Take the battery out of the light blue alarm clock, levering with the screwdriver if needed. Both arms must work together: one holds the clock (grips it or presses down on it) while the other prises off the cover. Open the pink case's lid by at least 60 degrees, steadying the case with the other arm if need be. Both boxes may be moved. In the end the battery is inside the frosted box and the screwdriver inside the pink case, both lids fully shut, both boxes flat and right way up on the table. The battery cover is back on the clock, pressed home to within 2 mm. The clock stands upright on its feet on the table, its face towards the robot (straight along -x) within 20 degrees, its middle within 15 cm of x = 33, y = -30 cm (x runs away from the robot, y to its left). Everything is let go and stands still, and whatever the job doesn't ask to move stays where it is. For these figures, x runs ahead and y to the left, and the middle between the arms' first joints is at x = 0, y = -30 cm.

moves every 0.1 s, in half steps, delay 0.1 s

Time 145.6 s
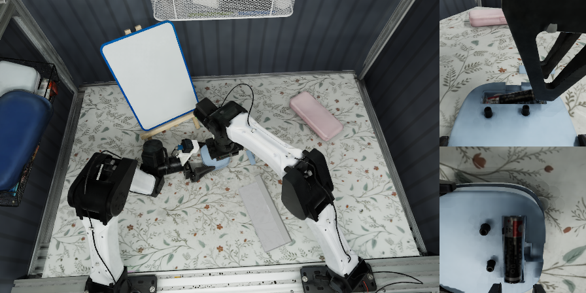C563 R499694340498600507595500532021 L487698342593519533533499406088

R497498506 L502506490
R497496506 L502506490
R498498505 L502506490
R500498504 L502506490
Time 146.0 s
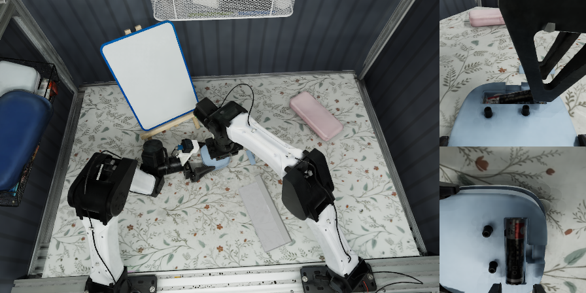C563 R499694341497600508595501532021 L487698342593519533533499406088

L502506490
L502506490
L502506490
R501506502 L502506490
R501512502 L502506490
R503516501 L502506490
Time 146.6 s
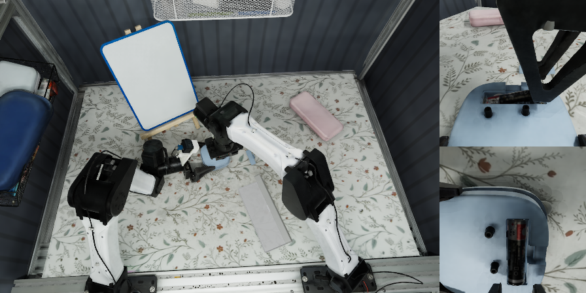C563 R498694341496600509595501533021 L487698342593519533533499406088

R504520498 L502506490
R502520499497500499500 L502506490
R500516500 L502506490
R498512501 L502506490
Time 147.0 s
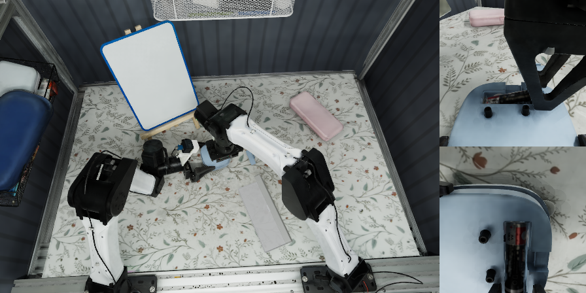C563 R499696340497600508594501533021 L487698342593519533533499406088

R500512500 L502506490
R502512499 L502506490
R504512498 L502506490
R504510498498500496495 L502506490
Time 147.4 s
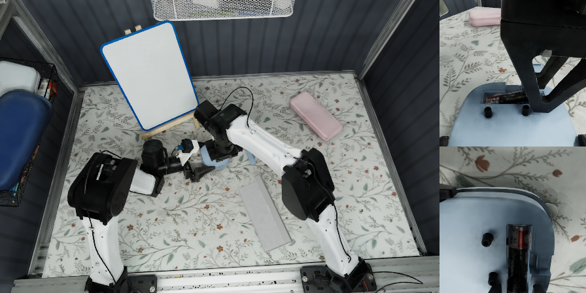C563 R498697341496600508594501533021 L487698342593519533533499406088

R504510498498500496495 L502506490
R504510498499500498492 L502506490
R504510498499500498493 L502506490
R502508499497500499494 L502506490
